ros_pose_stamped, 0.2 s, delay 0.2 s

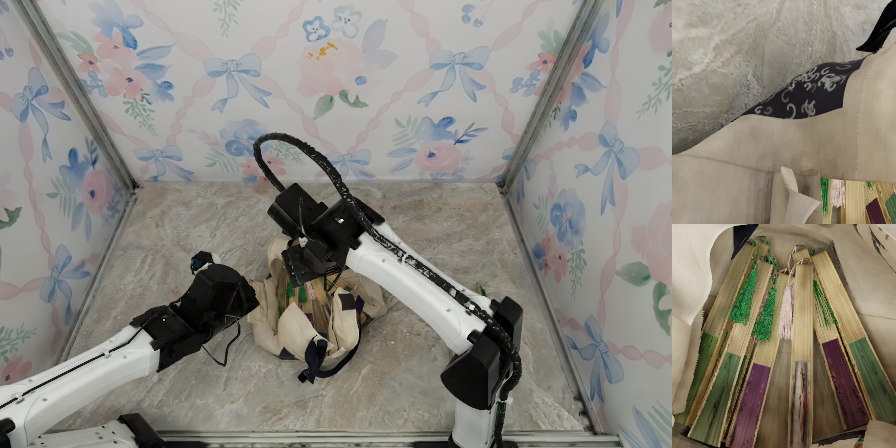R 292 -14 243, 39 15 -91, 38 -92 1, 73. L 292 131 144, 72 -23 -65, 25 -79 56, 2. Camera -122 -52 876, 63 0 -77, 0 -100 0
right_pose: {position: {x: 0.2925, y: -0.0144, z: 0.2428}, orientation: {x: -0.958, y: -0.191, z: -0.211, w: 0.035}}
right_gripper: {position: 0.0729}
left_pose: {position: {x: 0.2917, y: 0.1309, z: 0.1443}, orientation: {x: 0.878, y: 0.234, z: 0.353, w: 0.225}}
left_gripper: {position: 0.0023}

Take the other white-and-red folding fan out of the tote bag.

right_pose: {position: {x: 0.3051, y: -0.0151, z: 0.1328}, orientation: {x: -0.984, y: -0.149, z: -0.097, w: 0.010}}
right_gripper: {position: 0.0738}
left_pose: {position: {x: 0.2917, y: 0.1310, z: 0.1442}, orientation: {x: 0.878, y: 0.235, z: 0.352, w: 0.225}}
left_gripper: {position: 0.0000}
